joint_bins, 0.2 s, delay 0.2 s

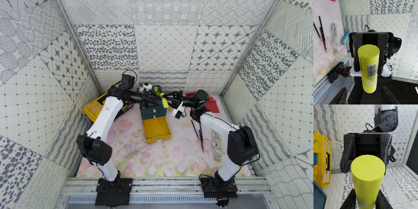R joints 24 99 72 46 -62 -74, 358 16 382, 6 99 16, 0 -16 99, 24. L joints -17 98 107 -58 68 -40, 329 52 384, -3 -96 -27, -3 -27 96, 46. Camera -110 63 901, 63 -1 -77, -1 -100 0

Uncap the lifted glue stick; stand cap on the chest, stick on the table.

128 128 128 128 128 128 0 128 128 128 129 129 127 134
